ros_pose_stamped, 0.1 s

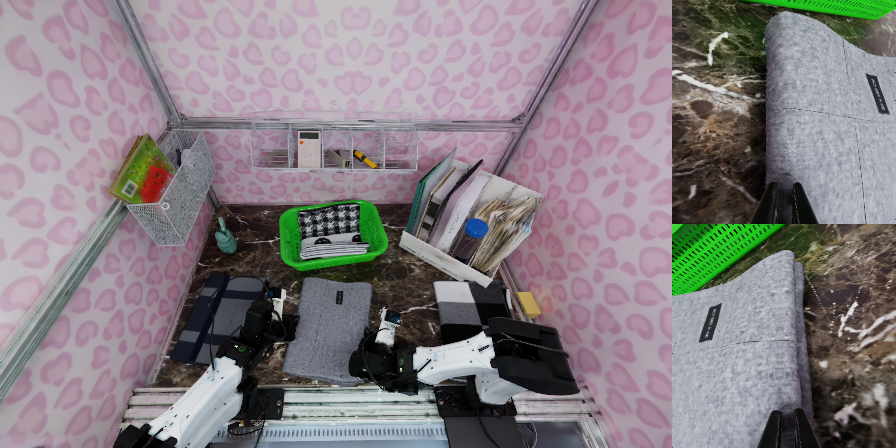R 172 -35 48, 79 18 -58, -12 -89 -44, 9. L 213 185 48, 60 -46 -66, -18 -87 45, 9. Camera -122 60 882, 65 0 -76, -1 -100 -1
right_pose: {position: {x: 0.1720, y: -0.0352, z: 0.0477}, orientation: {x: -0.875, y: 0.153, z: -0.423, w: 0.179}}
right_gripper: {position: 0.0090}
left_pose: {position: {x: 0.2130, y: 0.1849, z: 0.0476}, orientation: {x: 0.910, y: -0.005, z: 0.330, w: 0.251}}
left_gripper: {position: 0.0094}

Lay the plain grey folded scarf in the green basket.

right_pose: {position: {x: 0.1704, y: -0.0240, z: 0.0509}, orientation: {x: -0.891, y: 0.133, z: -0.412, w: 0.136}}
right_gripper: {position: 0.0000}
left_pose: {position: {x: 0.2050, y: 0.1779, z: 0.0515}, orientation: {x: 0.924, y: -0.023, z: 0.325, w: 0.200}}
left_gripper: {position: 0.0000}
